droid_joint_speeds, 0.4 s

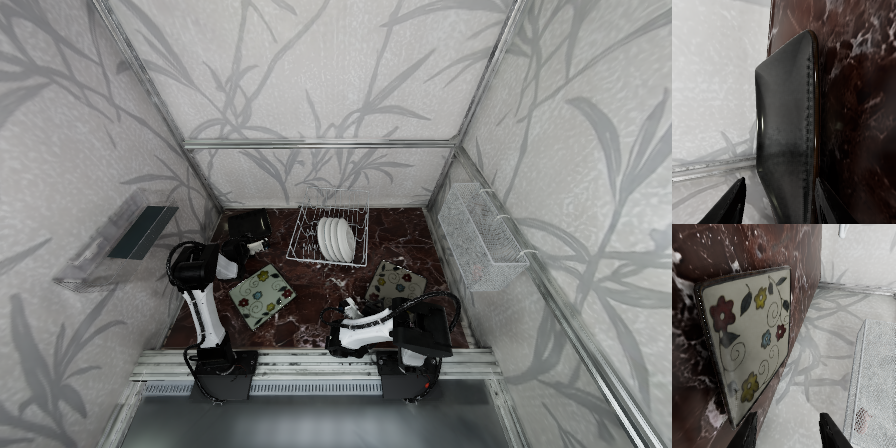R joints 82 93 40 -83 56 47, 152 -214 119, 77 -50 -40, 36 -17 92, 40. L joints 5 122 45 57 2 83, 501 345 47, 94 5 -34, -33 -15 -93, 46. Camera -127 -72 905, 64 1 -77, 0 -100 -1

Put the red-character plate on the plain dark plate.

[0.00, 0.00, 0.00, 0.00, 0.00, 0.00, 0.57, -0.08, -0.66, -0.04, -0.79, 0.03, -0.36, 0.51]
